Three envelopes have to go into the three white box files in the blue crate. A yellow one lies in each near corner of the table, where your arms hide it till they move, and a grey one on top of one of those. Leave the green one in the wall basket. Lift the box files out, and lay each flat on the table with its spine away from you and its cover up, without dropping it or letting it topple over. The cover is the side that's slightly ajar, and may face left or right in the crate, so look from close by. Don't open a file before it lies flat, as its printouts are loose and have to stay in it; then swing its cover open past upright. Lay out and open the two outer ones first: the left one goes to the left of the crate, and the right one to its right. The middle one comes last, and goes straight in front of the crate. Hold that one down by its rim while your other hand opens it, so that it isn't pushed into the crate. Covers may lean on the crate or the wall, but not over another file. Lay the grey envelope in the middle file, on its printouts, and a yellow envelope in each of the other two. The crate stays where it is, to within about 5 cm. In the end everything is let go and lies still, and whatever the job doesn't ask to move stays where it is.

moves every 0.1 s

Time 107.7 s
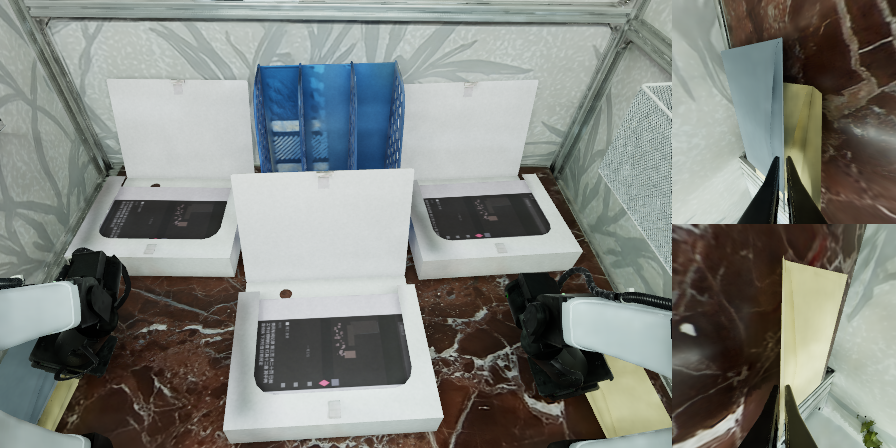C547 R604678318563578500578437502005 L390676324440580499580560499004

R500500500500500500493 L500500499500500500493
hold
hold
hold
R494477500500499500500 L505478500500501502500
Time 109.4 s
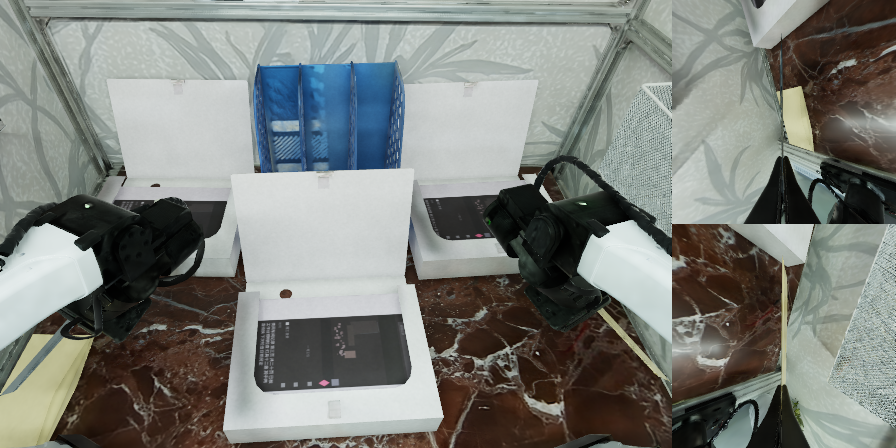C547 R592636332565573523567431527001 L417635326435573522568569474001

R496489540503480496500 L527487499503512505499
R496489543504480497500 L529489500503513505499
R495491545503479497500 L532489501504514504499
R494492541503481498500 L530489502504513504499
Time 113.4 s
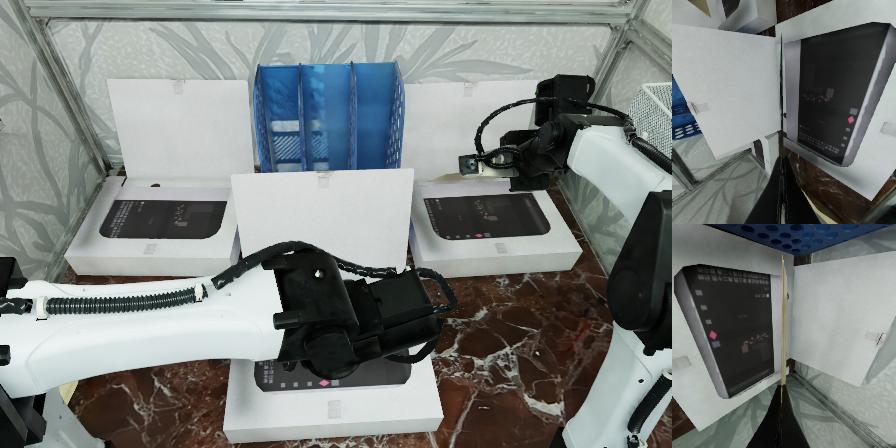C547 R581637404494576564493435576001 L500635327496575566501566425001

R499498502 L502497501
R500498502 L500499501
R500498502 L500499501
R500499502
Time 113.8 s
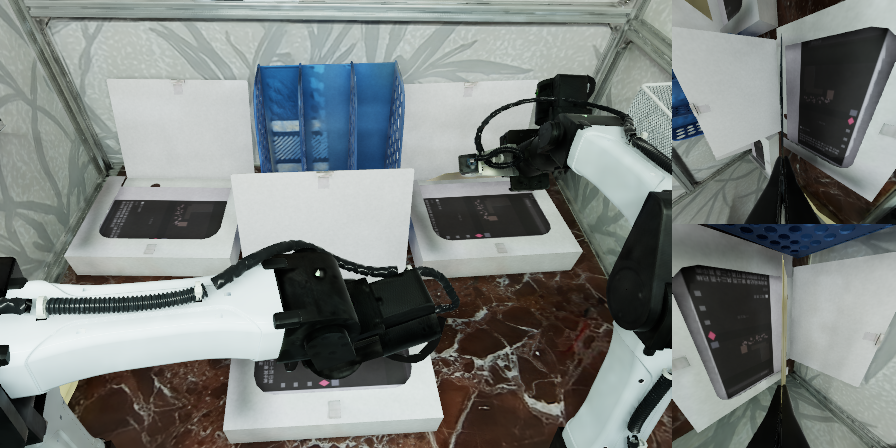C547 R580637405494576565493435576001 L500635327496575566502567425001

hold
hold
hold
hold
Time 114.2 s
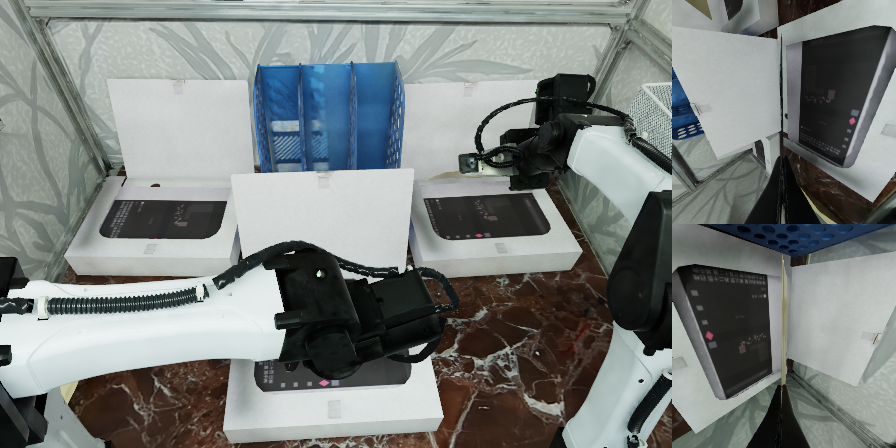C547 R580636405494575565493434575001 L500634328496574567501567426001

hold
R501515502 L502515503
R502529504499501500500 L504529505499499500499
R503542500 L504543502
R504551494 L504551498
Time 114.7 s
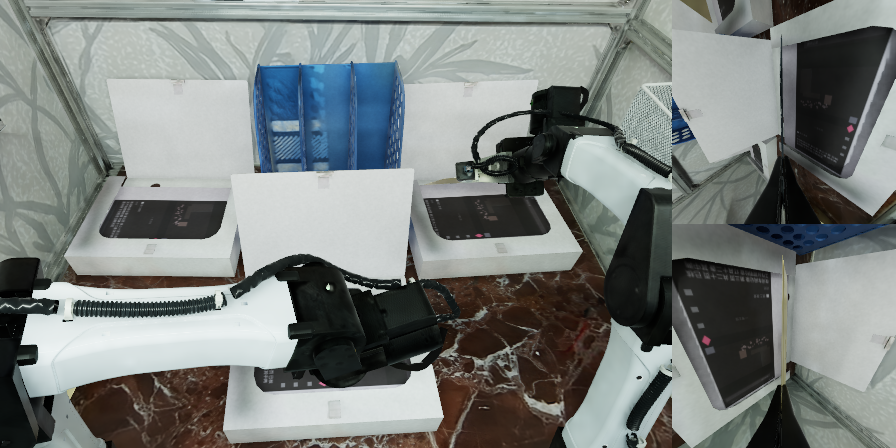C547 R580644406494576565493435575001 L501642328495574567501567426001

R504547485 L503548489
R504537483 L504540484500498497499
R503521487 L504528485500498496499
R502510492503501500500 L502525489499497496499
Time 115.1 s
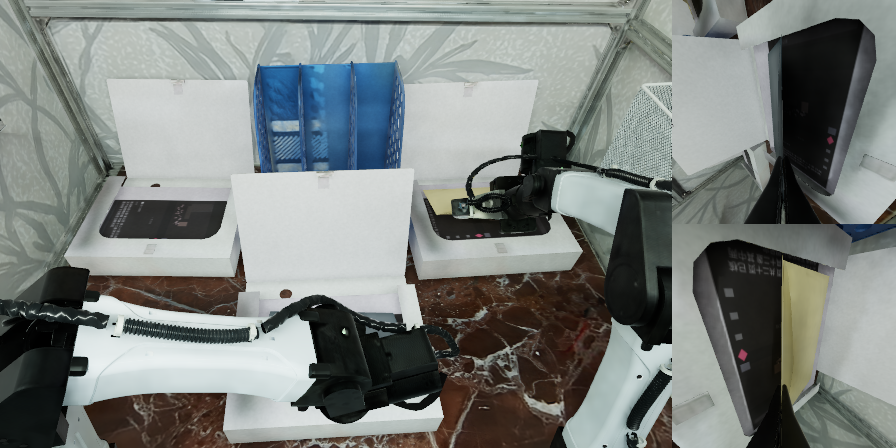C547 R581660400494579561494439579001 L503653323496575566499566425001

R502502497504501499500 L498524494498496497499
R502505495502501499500 L496525495497497498499
R502505494 L495521496497497499499
R502506493499501500500 L496520495496498499499
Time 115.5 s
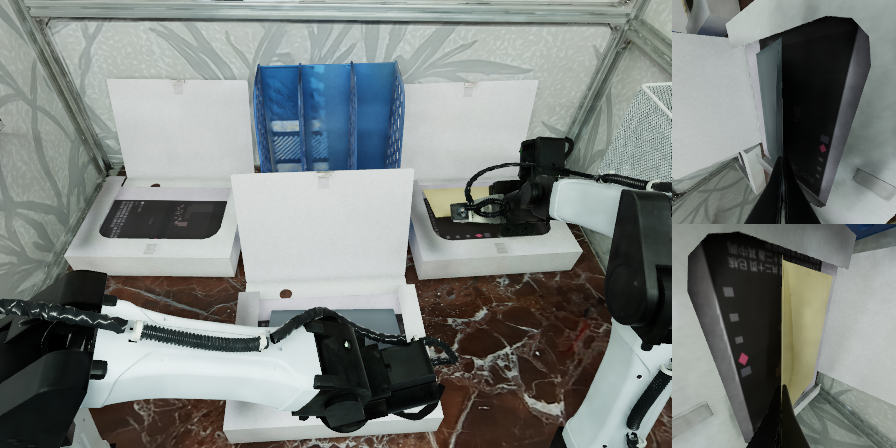C547 R581661400494578563494437578001 L503658323496575566501566425001

R502507493 L497519495495498499499
R502511492497501499500 L496520494495498500499
R502513491497501499500 L495521494495498500499
R502514492496501499500 L494520494494498500499
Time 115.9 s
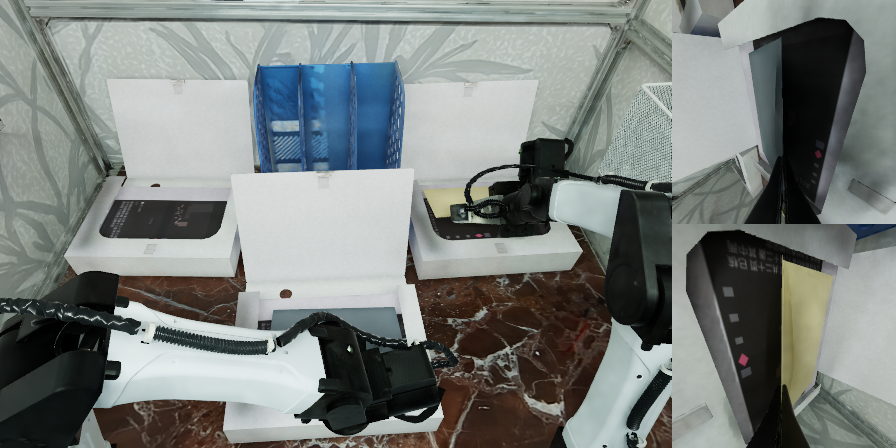C547 R581662400494578563494437577001 L504661323496576565502566424001

R502517491496501499500 L494520493494499500499
R502517491495501499500 L495518494495499500499
R502515491496501499500 L494516495495499501499
R502512492496501499500 L494513495496498501499
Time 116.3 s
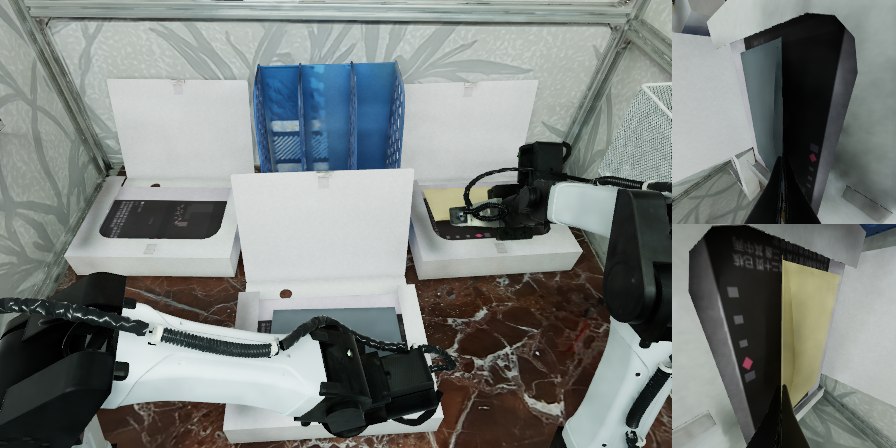C547 R581664400494578562494438578001 L504663322496577564502564423001

R502511492497501499500 L494511496496498501499
R502510492497501499500 L494510496496498500499
R502510492497501499500 L494510496496499500499
R502508493497501499500 L494509496497499500499
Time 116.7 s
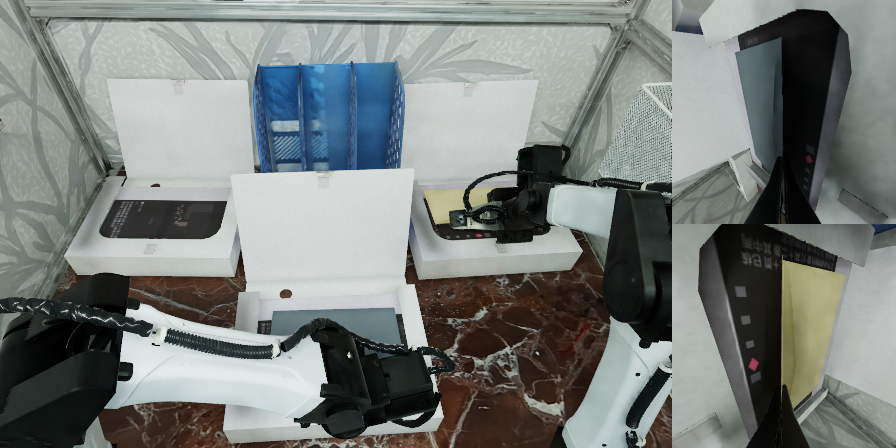C547 R581665398495579561494439579001 L503665321496578563503563422001

R502505496 L496505497
R501503497
R500502497
R500502498
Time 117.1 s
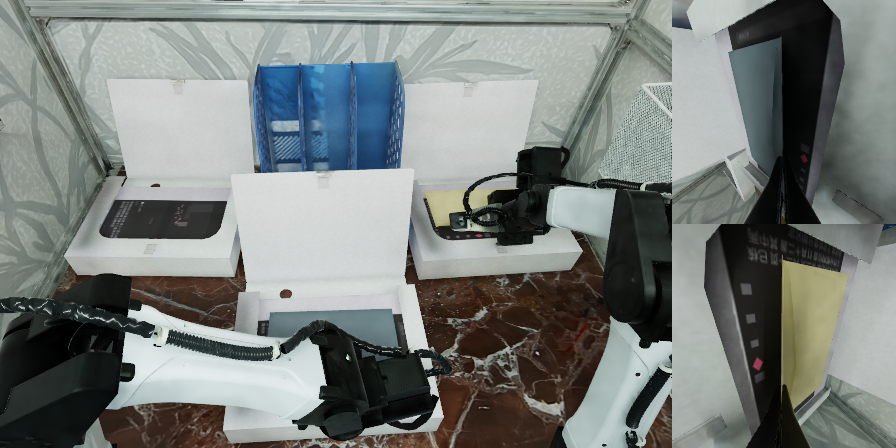C547 R582666398496580560494440579001 L503666321496579561503562421001

hold
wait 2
R500501499499500501522 L500499501500500500521
R500501499499500501522 L500499501500500500521
R500500499500500501516 L500499500500500500515
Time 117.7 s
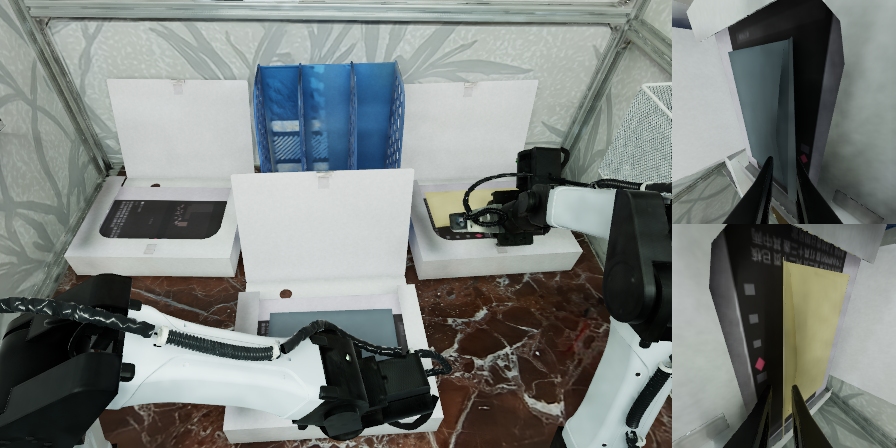C547 R582667397496580559494440580022 L503666321496579561503562421021

hold
hold
R499497502
R500479489 L501482487
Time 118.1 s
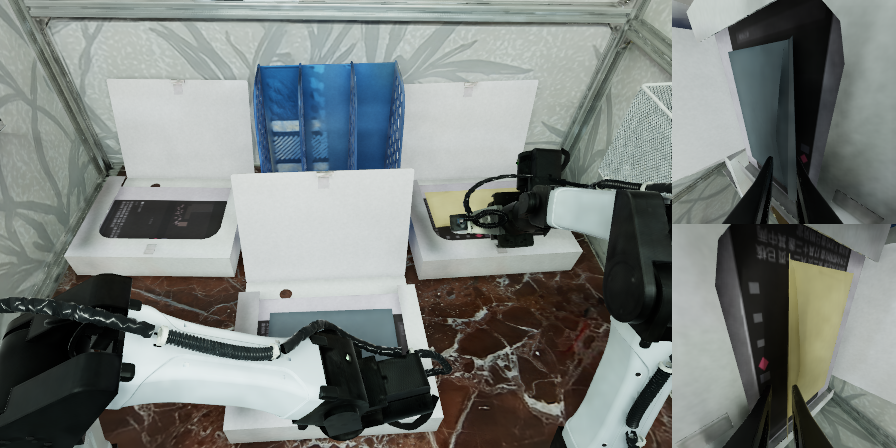C547 R582667397496581559494441581022 L502666321496579561503561421021

R501461475 L502465473
R502444462 L497449464500497500500
R501430458503499500500 L491439461501495499500
R499449470 L468454475501487501500
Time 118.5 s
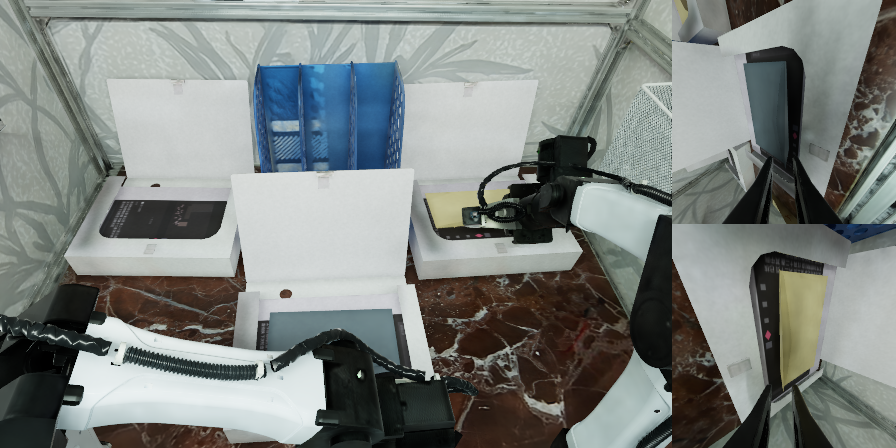C547 R583652388496579562496438579022 L505653310498579561505561421021

R497477480 L450472489500481503500
R497499489496498500500 L447487498500480505500
R498503494497498500500 L446494503500479504500
R499500498 L445496503500478504500
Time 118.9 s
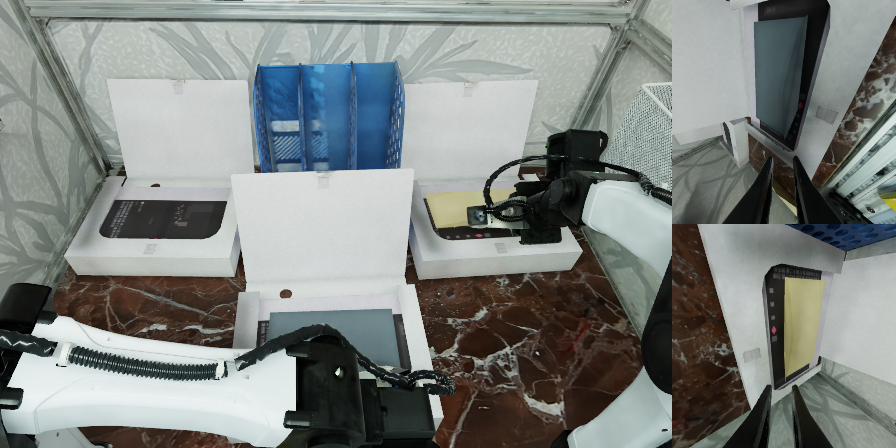C547 R583649384496581559495441580022 L492648308487579560518561423021

R499497501 L450497503500480503500
R500497502 L450495503500480502500
R500497502 L449496503500479502500
R500497502 L453496502500481502500
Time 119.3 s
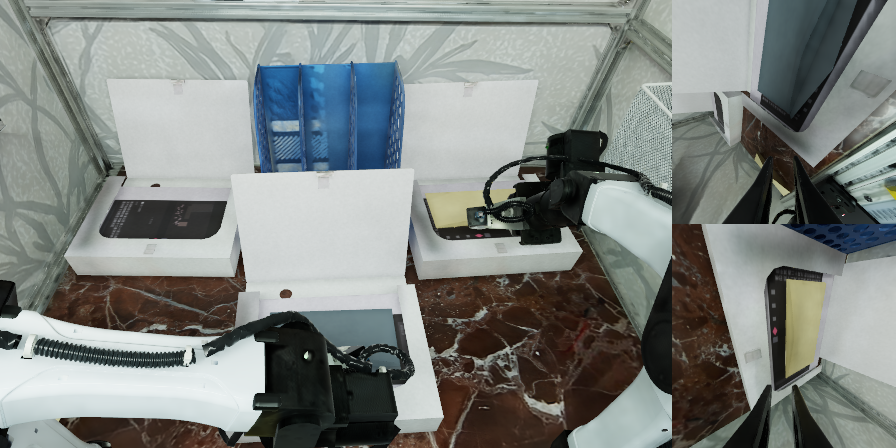C547 R583649383495581559494441581022 L479648310475579556533561428021

R500497502 L452496501499481502500
R500497502 L450497501499480502500
R501497502 L453498501499482503500
R500497502 L451498500499481503500
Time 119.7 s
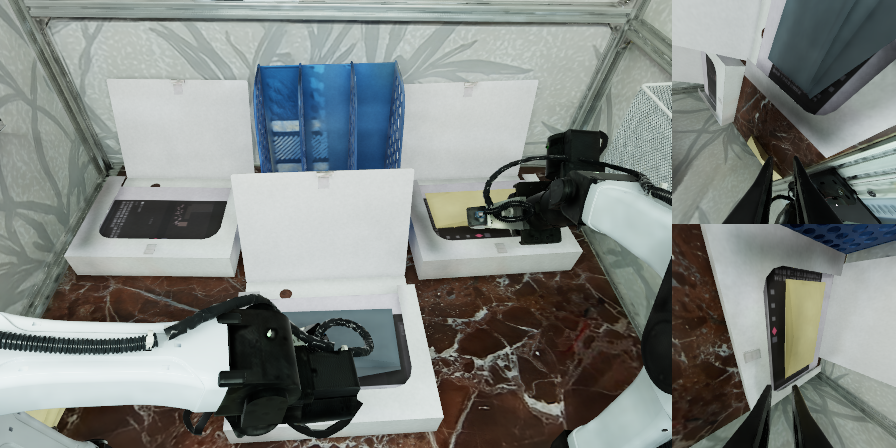C547 R583649384495580559494441580022 L466648311466580550548560436021

R500497502 L450500500499481503500
R500498501 L453500500499482504500
R500498501 L452501499499482504500
L452503499499481504500
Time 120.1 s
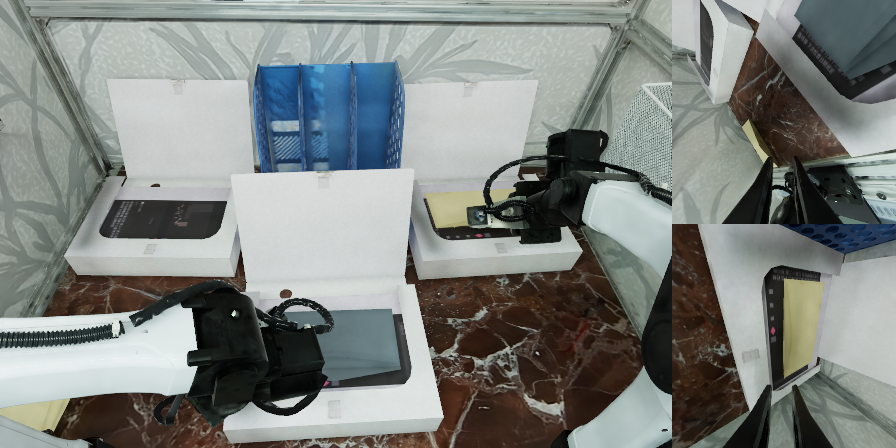C547 R583649384495580560494440580022 L453649313458580542559560446021

L455503498498483504500
L454504499498483503500
L454506498498483503500
L457507498498484503500
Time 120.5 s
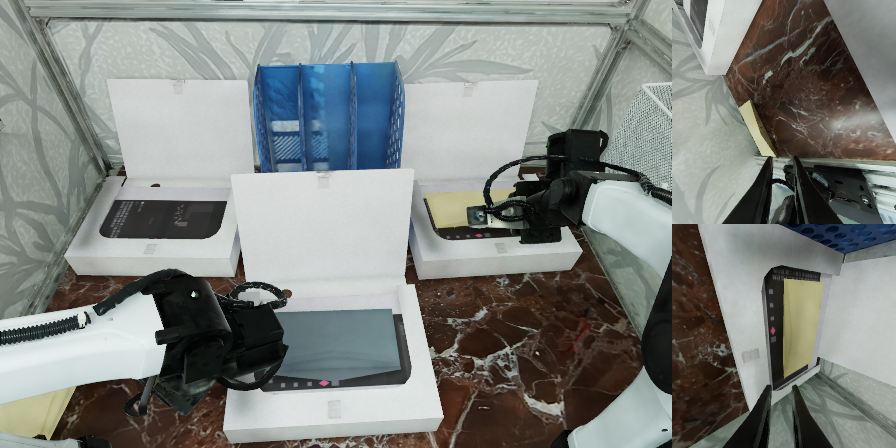C547 R583649384495580560494440580022 L439651313449580532569560460021

L459509499498485503500
L460511501498486502500
L462511502498487502500
L462511503499487502500
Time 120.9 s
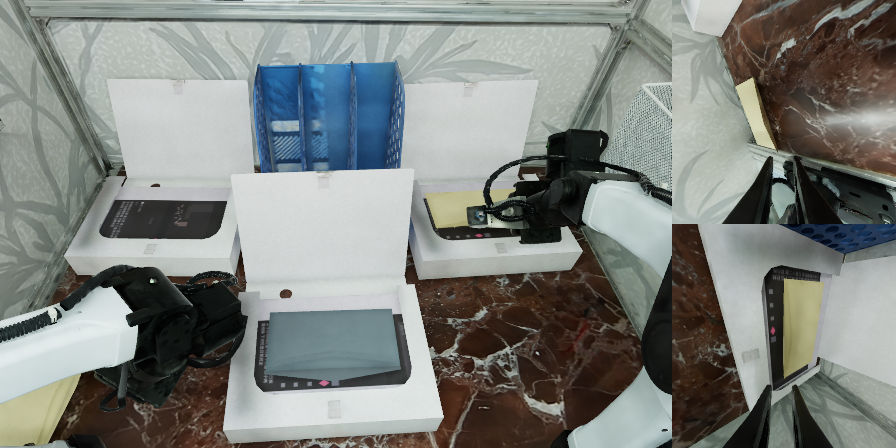C547 R583649384495580560494440580022 L426655313444581519577559475021

L464510505499489502500
L464510505499490503500
L475506505500495503500
L480504506500498503500
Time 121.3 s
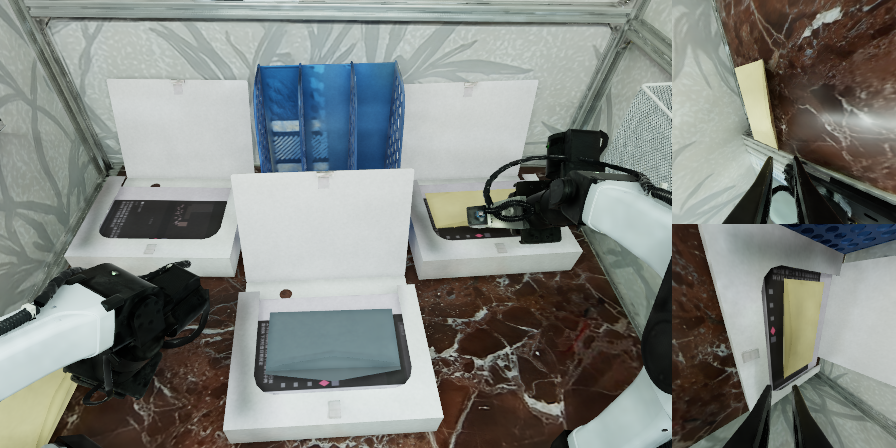C547 R583649384495580560494440580022 L416659313442581509580558486021

L481503505500498503500
L480503504499497503500
L481503503499497503500
L485502503499499503500
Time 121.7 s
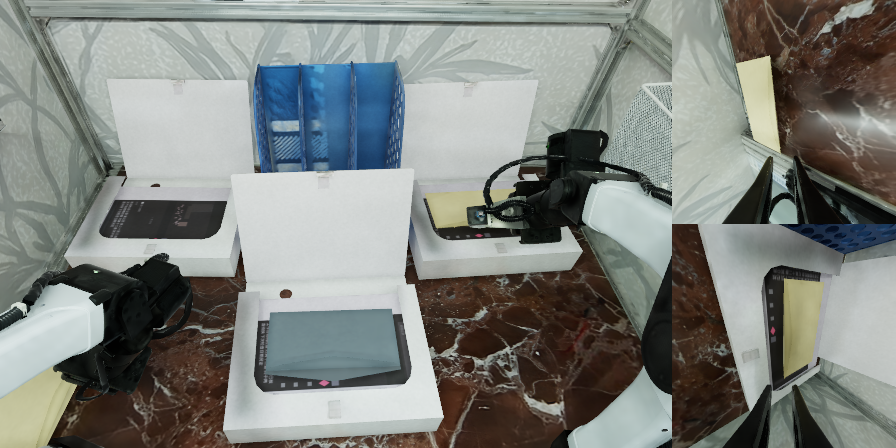C547 R583649384495580560494440580022 L411661314442581506581558492021

L486502502499499503500
L487501502499500503500
L487501502498499504500
L487501501498499504500
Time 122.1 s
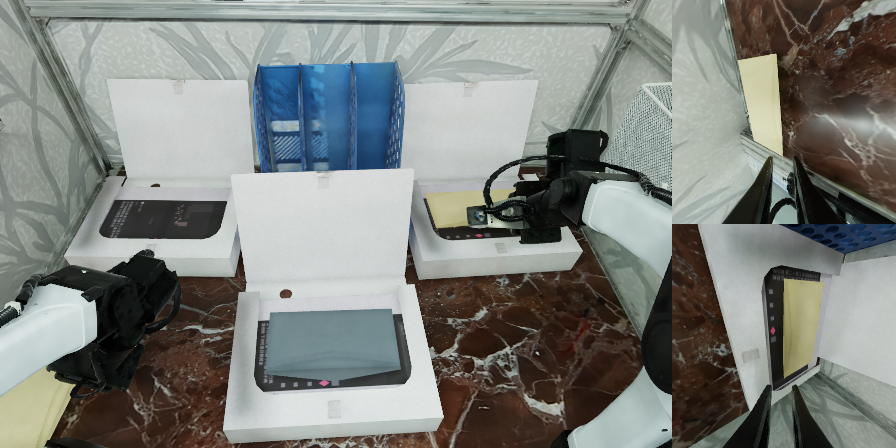C547 R583649384495580560494440580022 L408662315442582504581558495021

L489501501498500504500
L492500500498501503500
L494500499498502503500
L495499499498502503500
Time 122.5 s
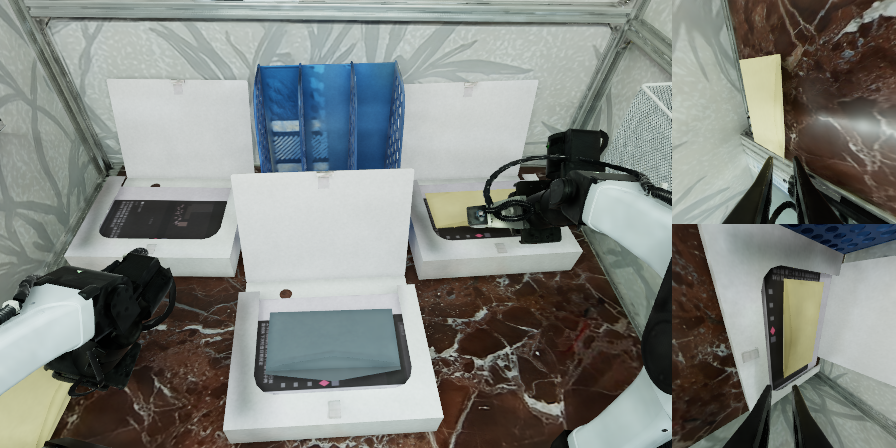C547 R583649384495580560494440580022 L407662315442581504581558496021

L495499499498501503500
L495498499498501503500
L496499499498501503500
L497499499498501502500
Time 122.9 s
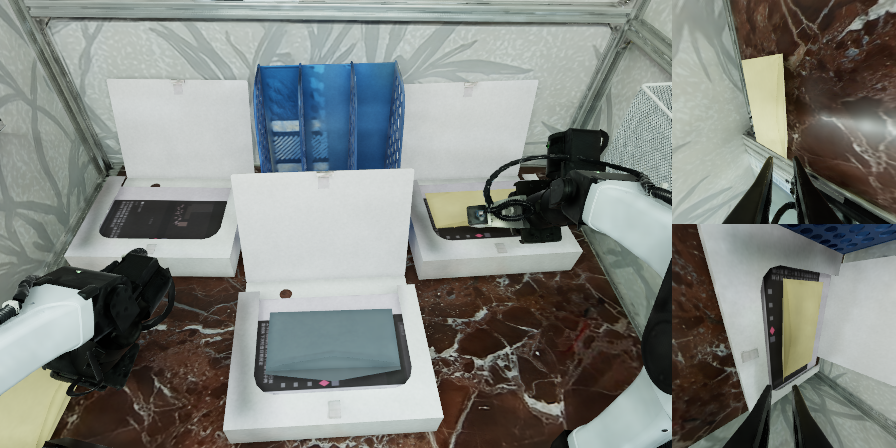C547 R583649384495580560494440580022 L406662315441580504580559495021

L499500499
hold
hold
hold
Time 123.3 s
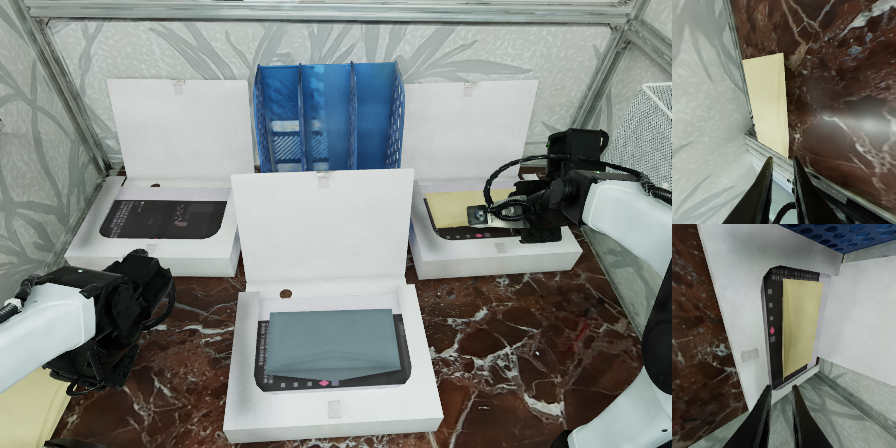C547 R583649384495580560494440580022 L406662315440580503580560494021

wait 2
L494513500500498502500
L489524501500496503500
L489525502501496503500
L488521507503497502500
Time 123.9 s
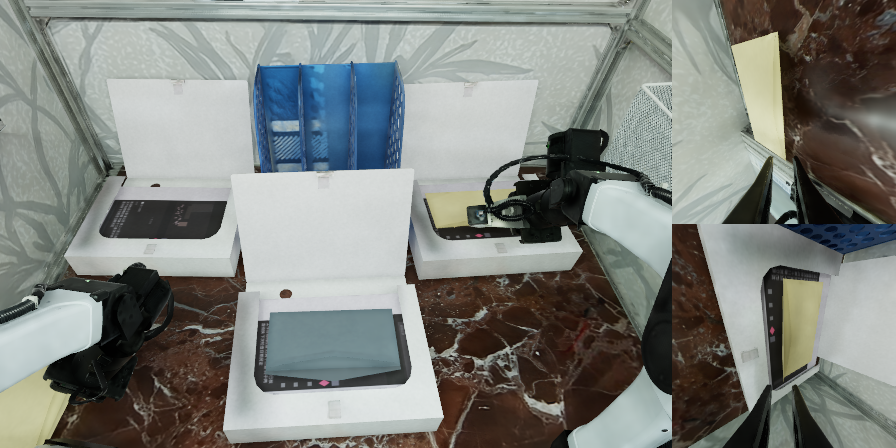C547 R583649384495580560494440580022 L403668313438578497578562494021

L488517512506499501500
L488516511505500501500
L492512510504501500500
L493509511504502500500
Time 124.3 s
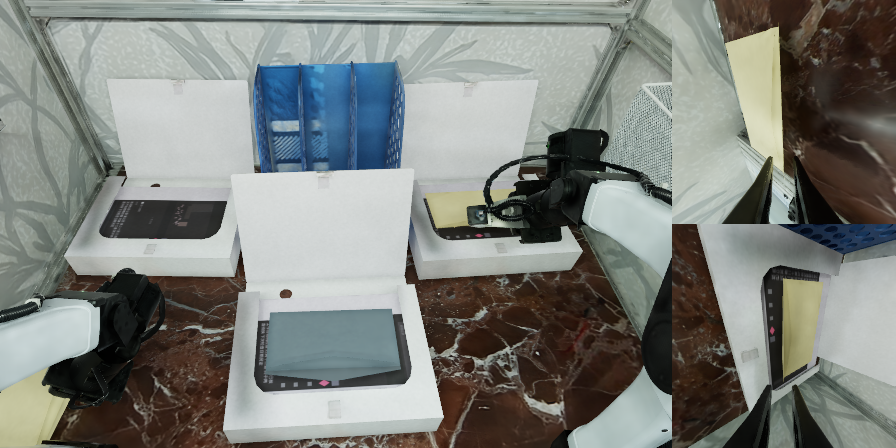C547 R583649384495580560494440580022 L400673314437578497578563497021

L493508510504502500500
L493508507503501500500
L494508507503501500500
L494507507503501500500
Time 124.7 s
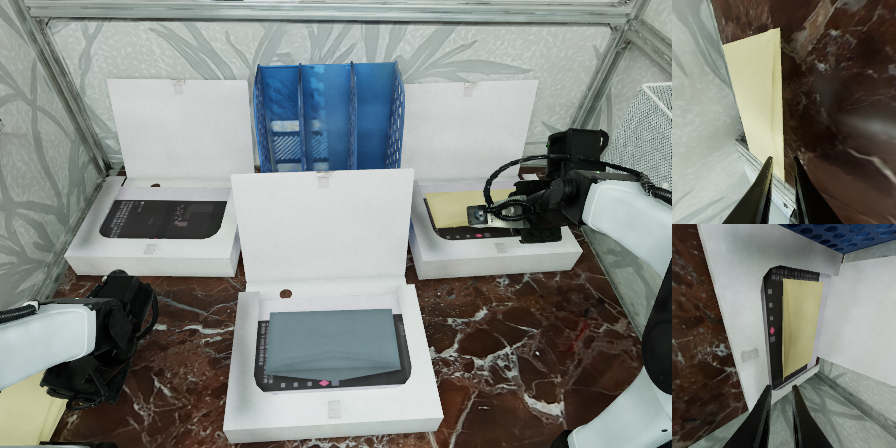C547 R583649384495580560494440580022 L398676314437578498578563497021

L494508507503501500500
L494507506
L496505506
L498502507503501500500
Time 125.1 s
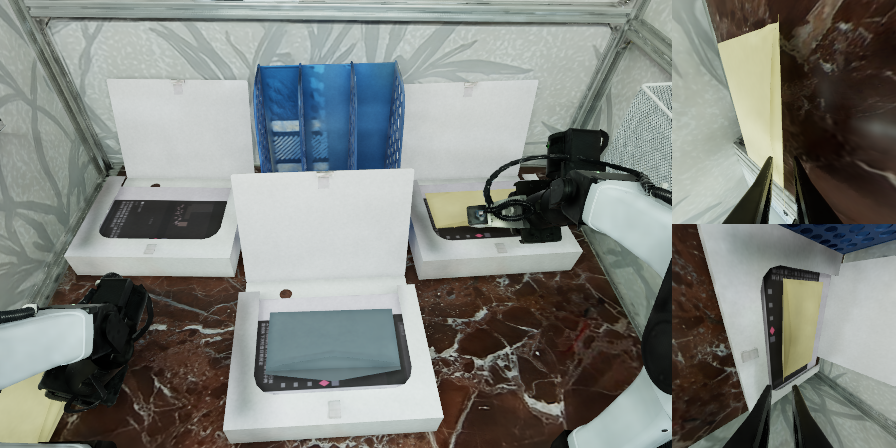C547 R583649384495580560494440580022 L396678314437578498578563497021

L499501506
L500500505
L500500504
L500500504
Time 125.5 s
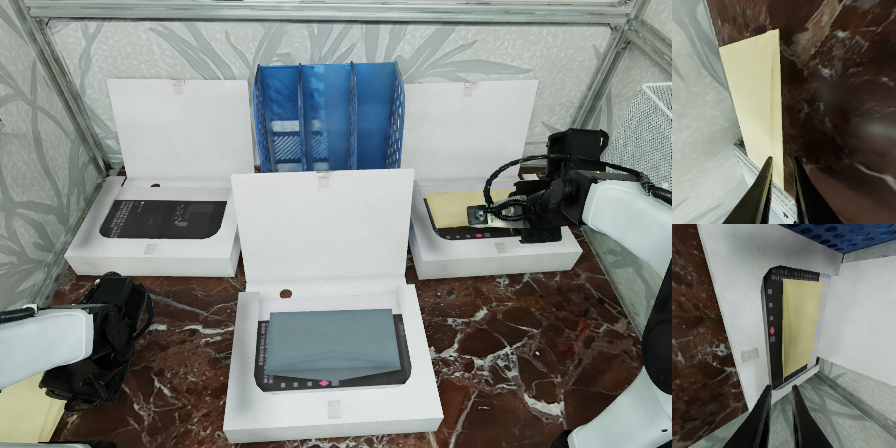C547 R583649384495580560494440580022 L396678315437578499578563497021

L500500504
L500500503
L500500501
hold
